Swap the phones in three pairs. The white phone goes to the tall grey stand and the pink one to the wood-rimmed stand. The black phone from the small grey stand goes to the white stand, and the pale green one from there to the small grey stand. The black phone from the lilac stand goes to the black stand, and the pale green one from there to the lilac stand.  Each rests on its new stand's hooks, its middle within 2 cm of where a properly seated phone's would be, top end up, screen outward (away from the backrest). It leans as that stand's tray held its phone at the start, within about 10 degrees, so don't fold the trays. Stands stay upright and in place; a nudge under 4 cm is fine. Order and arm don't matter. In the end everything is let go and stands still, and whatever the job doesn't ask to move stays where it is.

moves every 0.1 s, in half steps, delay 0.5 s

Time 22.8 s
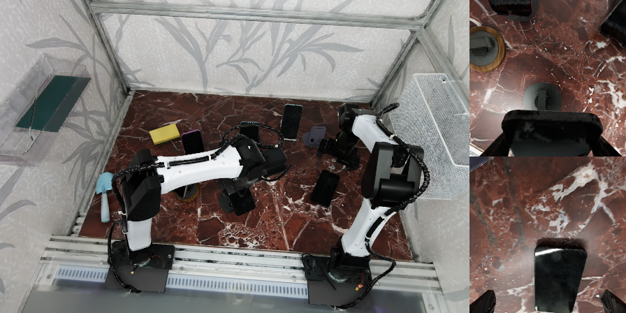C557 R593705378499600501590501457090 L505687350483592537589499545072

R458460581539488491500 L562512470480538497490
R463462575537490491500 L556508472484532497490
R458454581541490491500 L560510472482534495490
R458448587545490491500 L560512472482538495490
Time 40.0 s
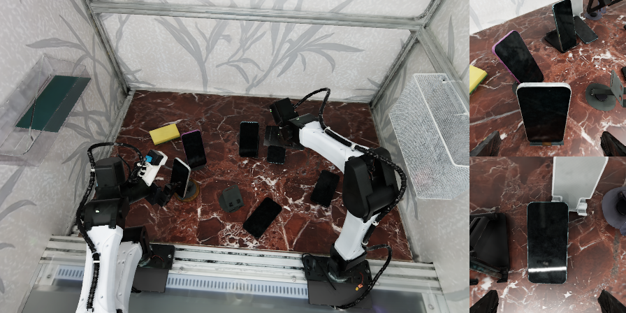C557 R547694396504587549599503486086 L455677349555552566576501435091

R491512565513496507500 L507498542512490499500
R492510559511498507500 L505494538512490499500
R490506555511498507500 L504494534510492499500
R490508557511498507500 L508502530508494499500
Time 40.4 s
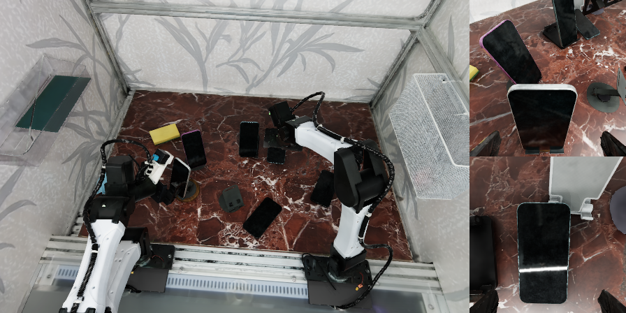C557 R549705401506588547599501486086 L458683352555554563576498435091

R494512551508498505500 L508504526506494500500
R495502540506498506500 L504496522508494499500
R494498534506498506500 L501490518508496499500
R492494531506498506500 L501488516508496499500
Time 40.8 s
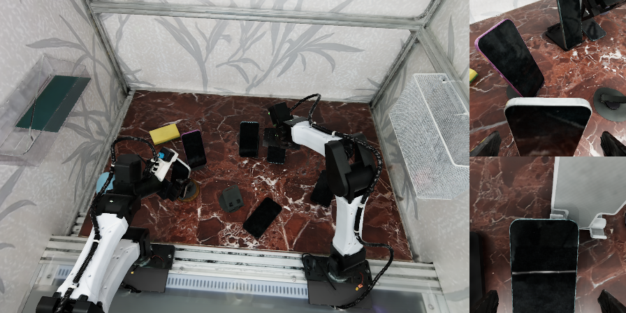C557 R549712407506588547599501486086 L460686357555553565577499436091

R494498528506500504500 L503492514506496500500
R494502526506500504500 L503494512506498500500
R496504526506500504500 L503496510
R496502526506500504500 L503496510
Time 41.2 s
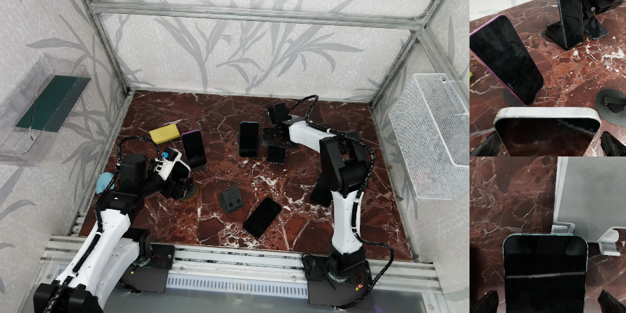C557 R549716411506588547599501486086 L462689359555553564577499436091

R496500524506500504500 L503494508
R498494524506500504500 L503492508
R498490524506500504500 L501490510
R498488524506500504500 L499490510506496500500
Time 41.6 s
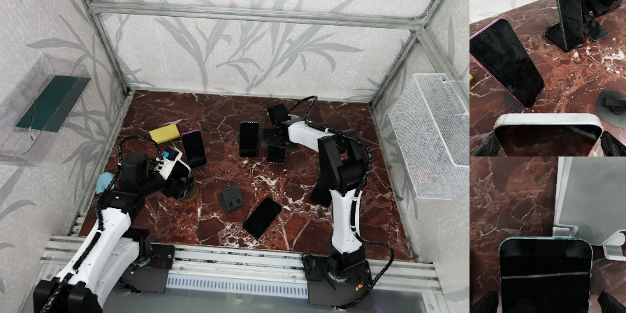C557 R549718412506588546599500486086 L462689359555553565576499435091

R498488522506500504500 L499490510506496500500
R498488522506500504500 L499490508
R497488520506500504500 L499492508
R495490514 L498494504
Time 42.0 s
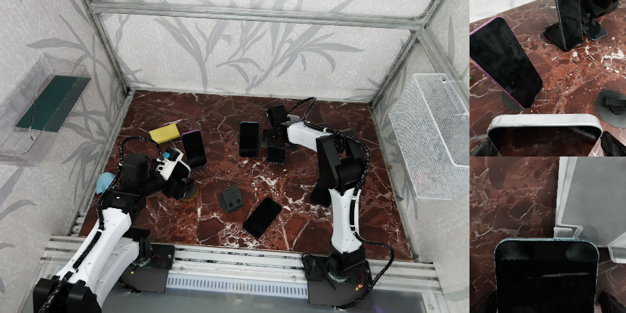C557 R549720412506589546599500486086 L463689359556553564576500435091

R496496506 L498496502
R496500502
hold
hold
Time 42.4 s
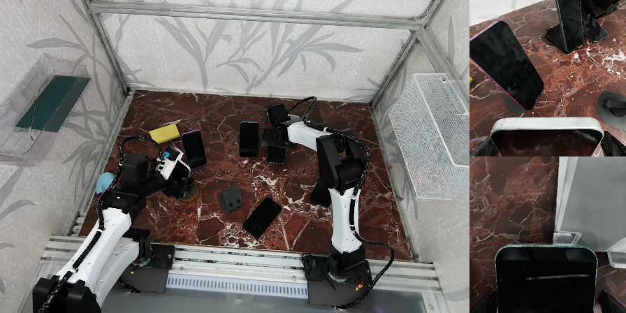C557 R549719414506588548599501485086 L463689360555552566576501435091

hold
hold
hold
R500498500500500500460 L500500500498502500460
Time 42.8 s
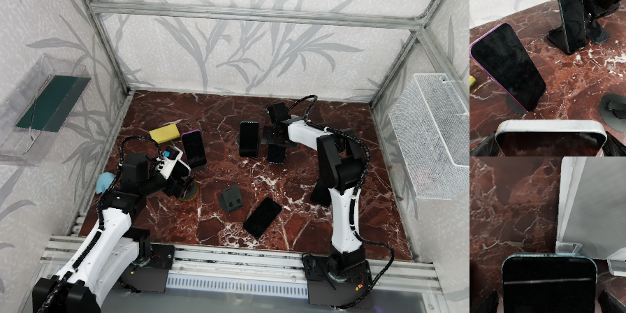C557 R549719415505587549599502485086 L462688360554551566577501436091

R500498500500500500460 L500500500498502500460
R500500498500500500460 L500500500498502500460
R500498498500500500460 L504500498498502500460
R500498500500500500460 L504500498498502500460
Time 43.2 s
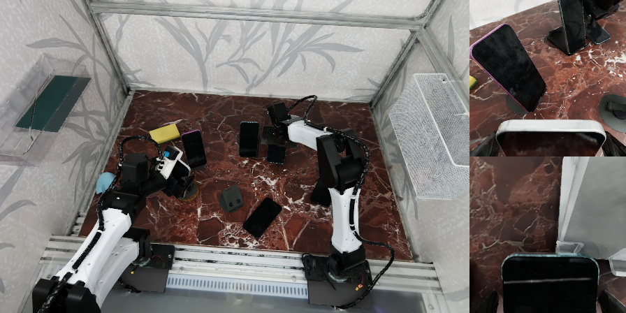C557 R549719415505587549599502486086 L462688360554551567577501436091

L502500498498502500460
R501484490498500498490 L502484502
R505468480 L504468502502502498490
R502448466 L506458502500502498490
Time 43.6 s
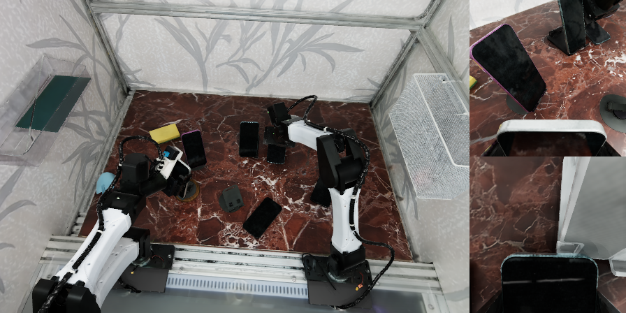C557 R549719415505587549599502486071 L462688360554551567577501436071

R499426454496500496490 L506448502
R518404439500494498490 L506430506504500498490
R537396427502490498490 L506418506502498498490
R532406414502484500490 L500430504494492500490
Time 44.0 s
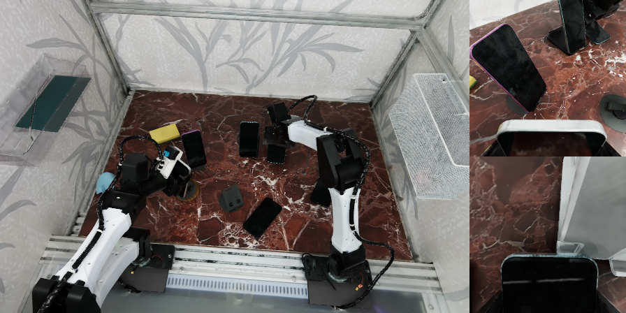C557 R549719415505587548599502486071 L462688360554552566577501436071

R518420411500482500490 L492450501486486503490
R506436413500482498490 L486472495478480504490
R492444412500480498490 L476486494474476506490
R480448411500480498490 L468488494474474506490
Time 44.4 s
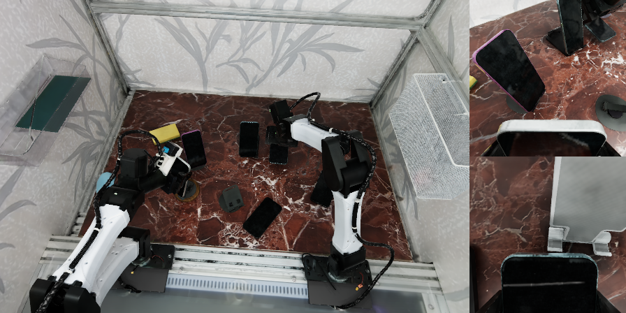C557 R550712409506589546599501487071 L463683360555553565577499436071

R470448412502478500490 L462486497476474506490
R460450413502478500490 L458492495476474506490
R458456413502478500490 L454496495476474506490
R456460417502478500490 L455500493478476506490
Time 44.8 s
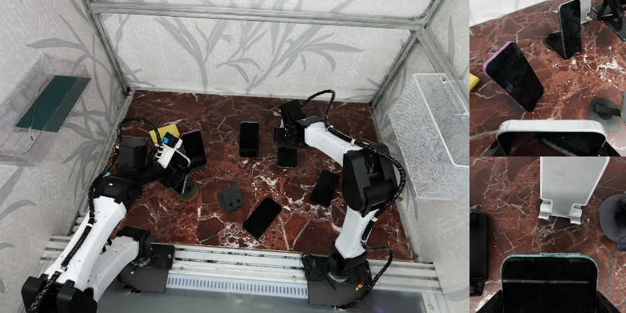C557 R554699397502588548600501494071 L463677360551561561580494440071

R456466415502478500490 L455506493478476508490
R458468415502476498490 L453510493478476508490
R458468413502476498490 L451512493476476508490
R473478436502484498490 L462502497484482507490
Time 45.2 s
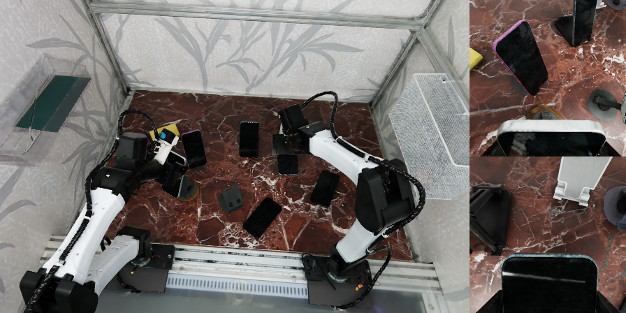C557 R548691385496587549600501506071 L458678359543570557585488449071

R478480437502484498490 L464504495484482507490
R475480434504482498490 L460508495482480507490
R466476420504476498490 L451514493476476508490
R458470415506472498490 L443524494471472510490
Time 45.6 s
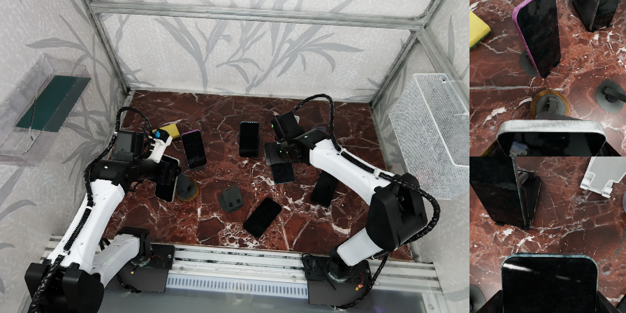C557 R539686374489586549598501519071 L452682358535580549591484461071

R462468416506472500490 L441530492467470512490
R480480439504482498490 L453522493475476510490
R491486451504486498490 L451528491473474512490
R495490458504488496490 L447534494469472512490
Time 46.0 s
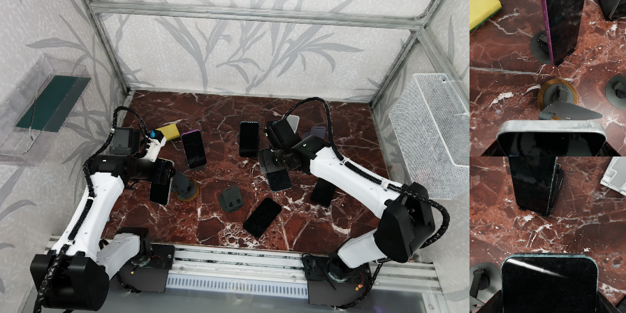C557 R532683364483586548595501530071 L446686358529585543594483470071

R500494468504492496490 L442546498461466513490
R504494478504494498490 L440554498457464513490
R511496489 L444556498457464515490
R511496491 L448556498459464515490
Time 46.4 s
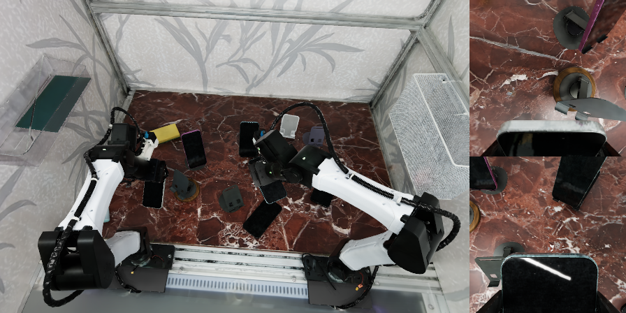C557 R525678355476585547590502543071 L440692357522592532597483484071

R511498491 L452556501459464517490
R511498491 L452556503461464517490
R510498493 L464534501473474514490
R506498496 L468528498475476512490
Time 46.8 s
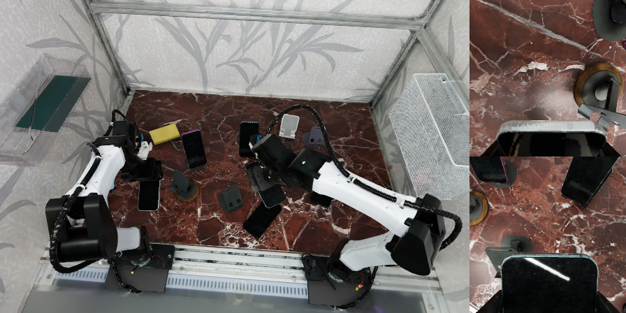C557 R524678352474585546589502546071 L433700358515597516599484500071

L472524494477478512490
L475518490477482510490
L481522481481488509490
L486516479486492507490
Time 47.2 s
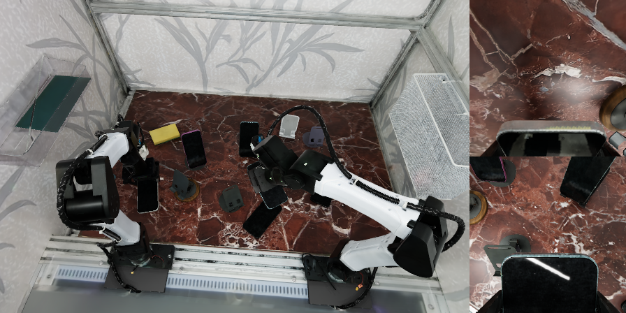C557 R525677351475585547589501546071 L427713360510599496598491519071

L488516479490494507490
L490518477488494507490
L492522470486496505490
L492524465484496505490
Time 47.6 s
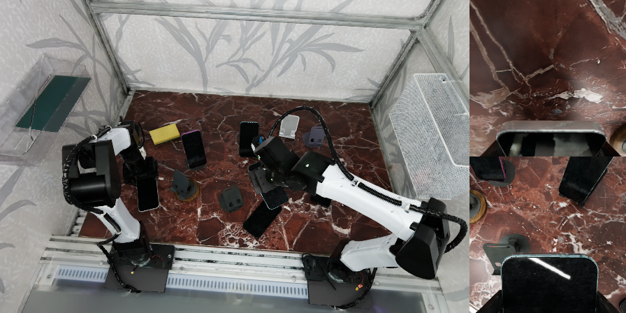C557 R525678351475584547589500546071 L425717363508599490596495526071

L493522462484496505490
L493520462484496505490
L492516465486496505490
L493514462484496505490
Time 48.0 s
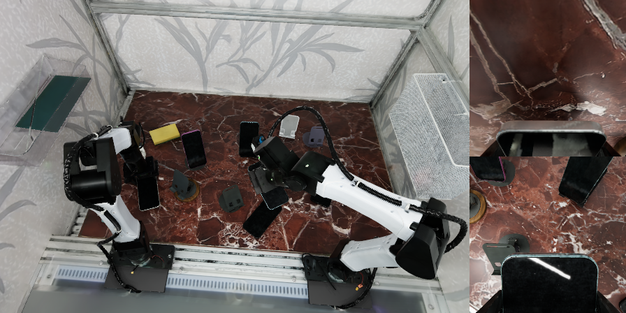C557 R525678351475584547589500546071 L424719365507599493596495527071

L493510462484496505490
L493508460484496505490
L493508460484496505490
L493508460484496505490
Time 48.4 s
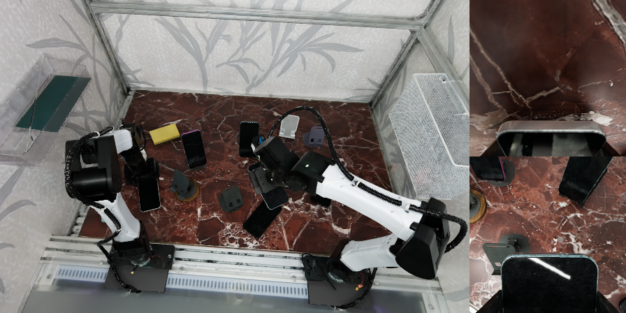C557 R525678351475584547589500546071 L425722365508599492596495527071

L493508460484496505490
L493508460484498505490
L493508460484498505490
L493508460484498505490
R473496516515504509490 L493508460484498505490
R448492530527506520490 L493508460484498505490
R426496537538508525490 L493508460484498505490
R417496544542510529490 L493508460484498505490
R417494546544510531490 L493508460484498505490
R419494546544510531490 L493508460484498505490
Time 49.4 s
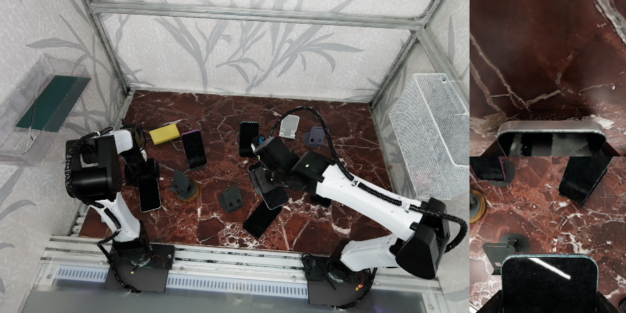C557 R525678351475584548589500546071 L425722365508599493596495527071

R423492543544510529490 L493508460484498505490
R421486542544508531490 L493508460484498505490
R427482539542508529490 L493508460484498505490
R436480535538508529490 L493508460484498505490
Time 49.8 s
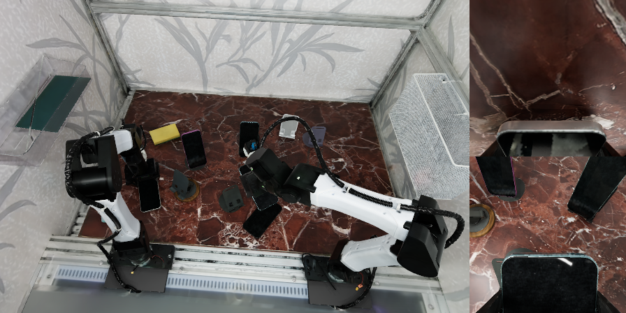C557 R516681352468574560588499548071 L425722365508599493596495527071

R442478532536508528490 L493508460484498505490
R444478530536508528490 L493508460484498505490
R452486525530506524490 L493508460484498505490
R461494521525506520490 L493508460484498505490
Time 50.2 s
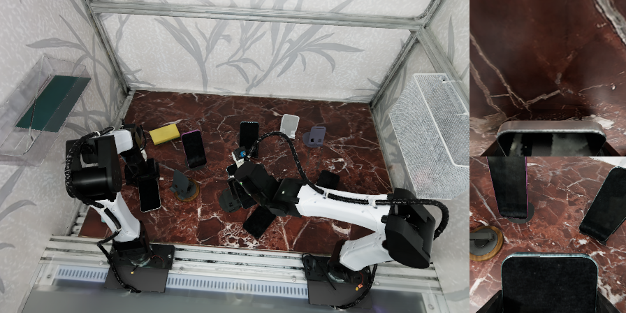C557 R506685355463560571588498547071 L425722365508599493596495527071

R471492518519506519490 L493508460484498505490
R479494516515504515490 L493508460484498505490
R485494513511504513490 L493508460484498505490
R491498509507504510490 L493508460484498505490
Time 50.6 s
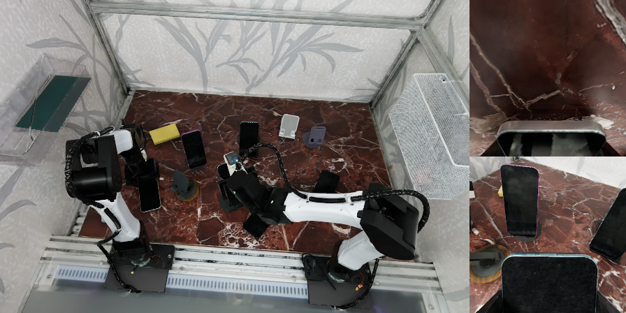C557 R499687357460549578588498547071 L425722365508599493596495527071

R493502509505504508490 L493508460484498505490
R498504504504504506490 L493508460484498505490
R500506500502504504490 L493508460484498505490
R500504500 L493508460484498505490
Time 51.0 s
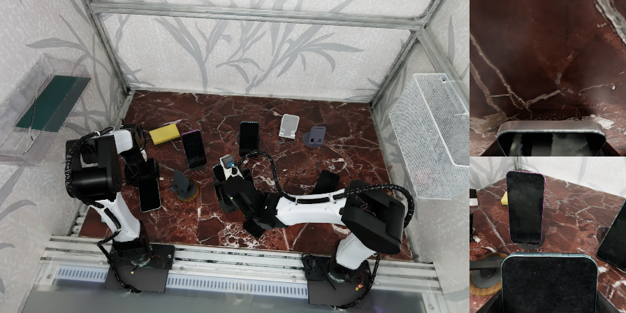C557 R496689358459542581589499546071 L425722365508599493596495527071

R498498504502502506490 L493508460484498505490
R498496506502504506490 L493508462484498505490
R496496506502504506490 L493508462484498505490
R495492508505504508490 L493508462484498505490
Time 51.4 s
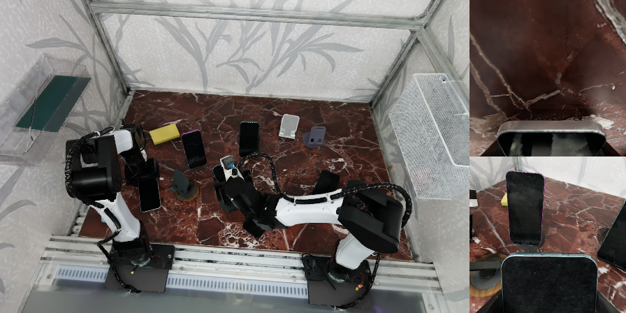C557 R497690357459542581589498546071 L425722365508599493596495527071

R495492508505504508490 L493508462484498505490
R494492506503504508490 L493508462484498505490
R496496506 L493508462484498505490
R498498504 L493508462484498505490
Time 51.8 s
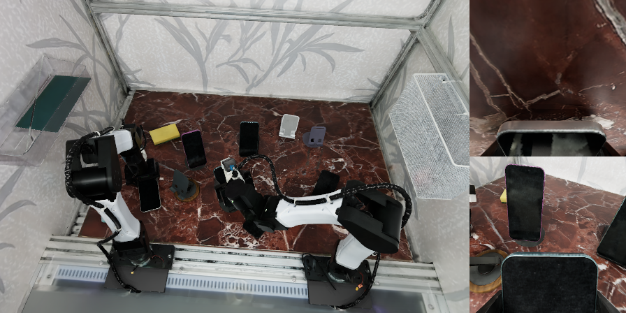C557 R497691357459542581589498546071 L425722365508599493596495527071

L493508462484498505490
L493508462484498505490
L493508462484498505490
L493508462484498505490
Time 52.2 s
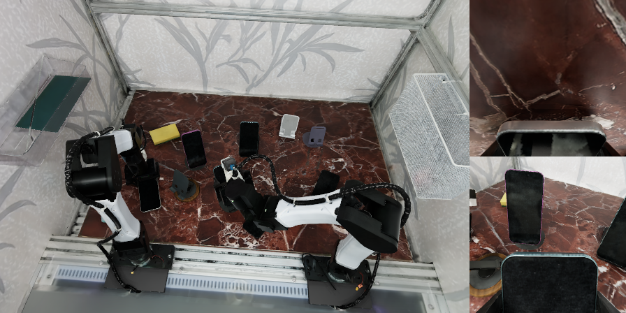C557 R497690357459540582589499545071 L425722365508599493596495527071

L493508462484498505490
R500508498 L493508462484498505490
R502514494 L493508462484498505490
R505520490 L493508462484498505490
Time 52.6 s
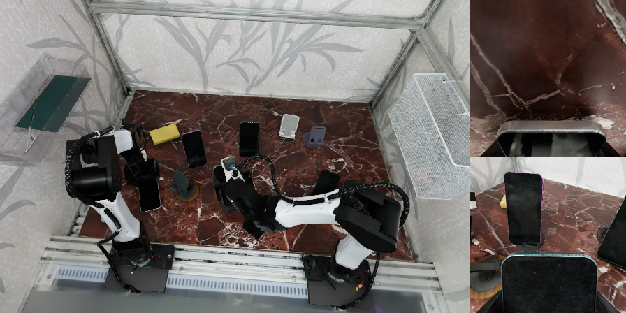C557 R496690358459540582589500545071 L425722365508599493596495527071

R509526483 L493508462484498505490
R509526481 L493508462484498505490
R507522483 L493508462484498505490
R505512490500498498521 L493508462484498505521
R504506494502498498521 L493508462484498505521
R504506494502498498519 L493508462484498505519
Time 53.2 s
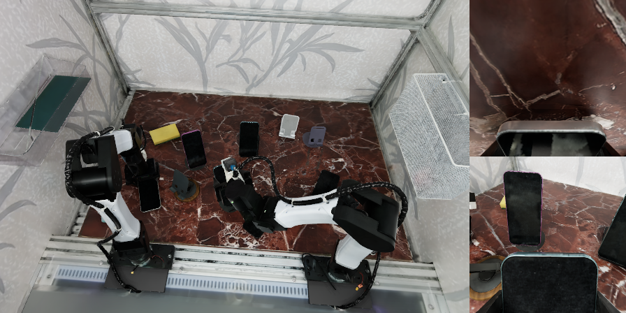C557 R497692357459539582590501544071 L425722365508599493596495527071

R506512494 L493510462484498505500
R507518491497498492500 L494508466486498503500
R507520489497498490500 L498508468486498501500
R521526479495498486500 L498492472486498501500
